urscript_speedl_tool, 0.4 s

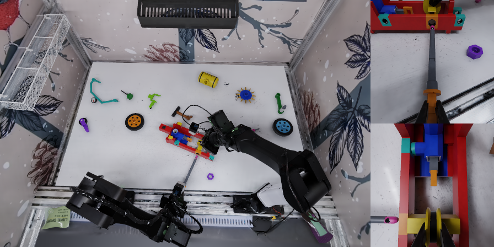R 69 843 335, -46 86 21, 41 0 91, 16. L -25 876 140, 36 50 78, 91 -1 -42, 10. Camera 908, -1 89 45, 100 1 0

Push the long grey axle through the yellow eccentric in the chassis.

speedl(in_tool([-0.002, 0.000, 0.002, 0.00, 0.00, 0.00]), a=5) # right
rq_move(255) # right
speedl(in_tool([0.000, 0.000, 0.000, 0.00, 0.00, 0.00]), a=5) # left
rq_move(255) # left
